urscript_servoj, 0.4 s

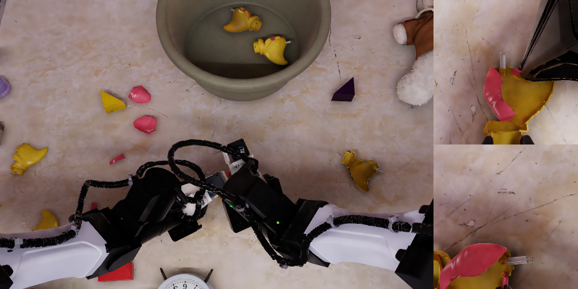R joints 57 101 40 9 15 27, 251 -2 22, 55 36 -76, 44 -89 -10, 3. L joints -45 86 22 21 -1 22, 238 63 33, 51 -52 -69, -84 -48 -26, 22. Camera -7 -1 850, 39 4 -92, 2 -100 -4
servoj([0.9881, 1.7595, 0.7060, 0.1576, 0.2606, 0.4738]) # right
rq_move(247) # right
servoj([-0.7869, 1.4931, 0.3832, 0.3646, -0.0170, 0.3794]) # left
rq_move(197) # left

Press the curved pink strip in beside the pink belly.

servoj([0.9888, 1.7563, 0.7000, 0.1587, 0.2624, 0.4730]) # right
rq_move(207) # right
servoj([-0.7851, 1.4930, 0.3862, 0.3601, -0.0260, 0.3712]) # left
rq_move(161) # left
